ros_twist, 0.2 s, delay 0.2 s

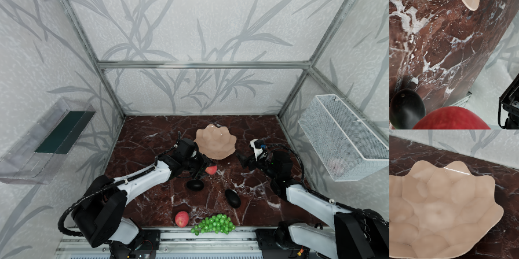R 347 -192 150, 82 50 -30, 52 -86 -1, 86. L 261 -18 139, 13 -80 -59, 47 -48 74, 51. Camera -50 60 798, 64 0 -77, 0 -100 0

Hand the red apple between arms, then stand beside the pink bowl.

right_twist: {linear: {x: -0.059, y: 0.168, z: 0.122}, angular: {x: 0.27, y: -0.32, z: 0.92}}
right_gripper: {position: 0.082}
left_twist: {linear: {x: 0.099, y: 0.076, z: 0.097}, angular: {x: -0.78, y: -0.69, z: -0.24}}
left_gripper: {position: 0.038}
